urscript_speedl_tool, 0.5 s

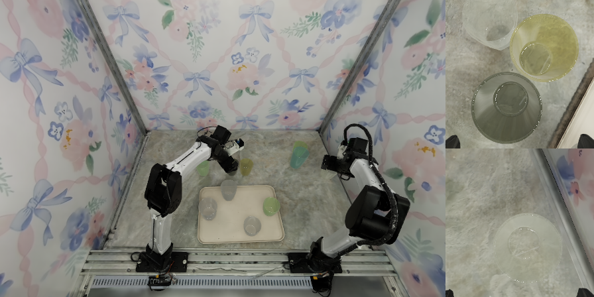R 531 740 498, 19 85 48, 93 -1 -36, 91. L 33 746 532, 42 87 26, 51 1 -86, 91. Camera 873, 0 77 64, 100 0 0

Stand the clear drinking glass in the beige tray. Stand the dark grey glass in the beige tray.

speedl(in_tool([0.003, 0.005, 0.026, -0.01, 0.01, 0.03]), a=5) # right
rq_move(1) # right
speedl(in_tool([-0.003, -0.001, 0.010, 0.02, 0.00, 0.01]), a=5) # left
rq_move(1) # left
